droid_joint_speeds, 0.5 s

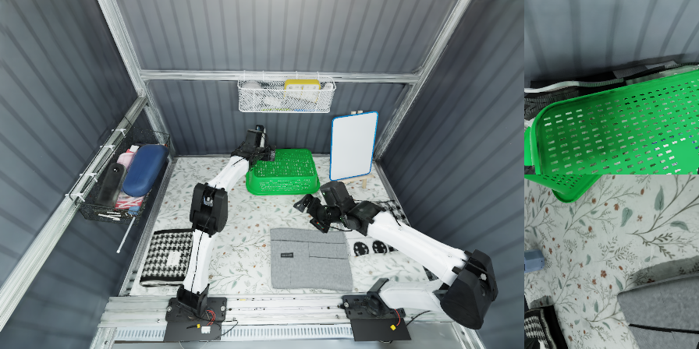R joints 36 73 57 -32 -6 68, 272 -78 174, 45 49 -75, -32 -69 -64, 89. L joints -22 130 118 -21 1 -8, 604 66 184, 77 -32 -55, -29 -95 14, 90. Camera -131 90 864, 65 -1 -76, -1 -100 1

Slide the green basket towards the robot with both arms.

[-0.16, 0.37, 0.31, -0.01, 0.08, -0.27, 0.00, 0.05, 0.12, 0.15, -0.11, -0.04, -0.32, 0.00]
